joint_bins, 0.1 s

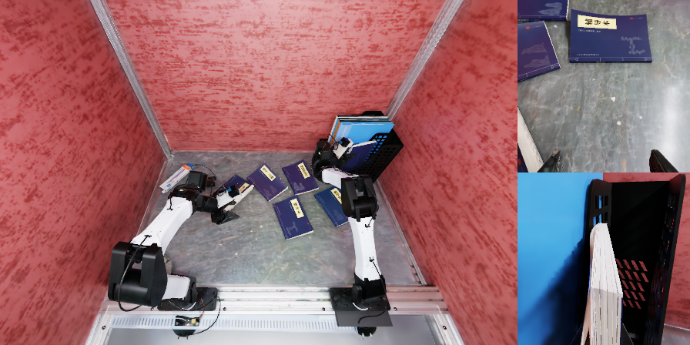R joints 9 142 101 34 83 6, 567 -382 178, 28 -96 -1, -96 -28 1, 15. L joints -7 79 55 -42 46 57, 276 148 165, 18 -74 -65, -97 -26 2, 58. Camera -119 62 883, 63 -1 -78, 0 -100 1

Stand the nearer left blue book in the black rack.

128 130 128 134 128 122 0 128 128 128 128 128 128 169
